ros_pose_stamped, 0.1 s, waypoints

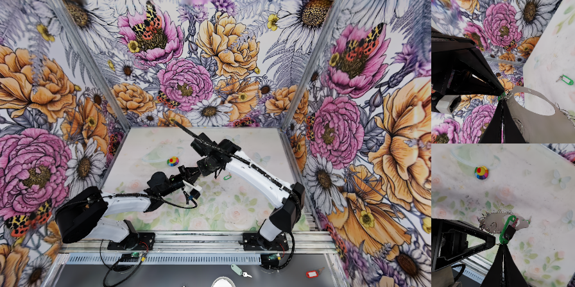R 248 -45 247, 38 21 -90, 50 -86 1, 2. L 246 -14 231, 50 -86 9, -9 -15 -98, 2. Camera -149 -83 875, 65 1 -76, 0 -100 0
right_pose: {position: {x: 0.2476, y: -0.0446, z: 0.2471}, orientation: {x: -0.941, y: -0.255, z: -0.218, w: 0.052}}
right_gripper: {position: 0.0024}
left_pose: {position: {x: 0.2460, y: -0.0139, z: 0.2310}, orientation: {x: -0.224, y: 0.636, z: -0.726, w: 0.135}}
left_gripper: {position: 0.0017}

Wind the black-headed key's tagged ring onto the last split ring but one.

right_pose: {position: {x: 0.2473, y: -0.0462, z: 0.2427}, orientation: {x: -0.944, y: -0.251, z: -0.207, w: 0.048}}
right_gripper: {position: 0.0000}
left_pose: {position: {x: 0.2488, y: -0.0134, z: 0.2305}, orientation: {x: -0.327, y: 0.591, z: -0.736, w: 0.034}}
left_gripper: {position: 0.0000}
